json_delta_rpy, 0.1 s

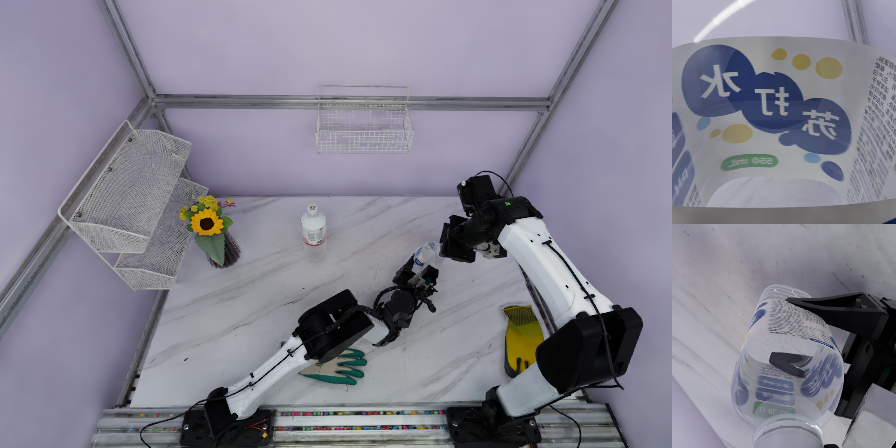R 355 -218 219, 34 17 -93, -93 21 -30, 29. L 395 -197 94, 88 -46 14, -40 -87 -30, 53. Camera -114 67 882, 64 -2 -77, -1 -100 1

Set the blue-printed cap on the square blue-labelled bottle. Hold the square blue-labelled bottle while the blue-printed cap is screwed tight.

{"right": {"position": {"x": -1.8, "y": -1.1, "z": 4.6}, "rotation": {"roll": 0.2, "pitch": 0.2, "yaw": -0.8}, "grip": 0.62}, "left": {"position": {"x": 0.7, "y": 0.6, "z": 0.9}, "rotation": {"roll": -0.1, "pitch": 0.0, "yaw": 0.4}, "grip": 0.14}}
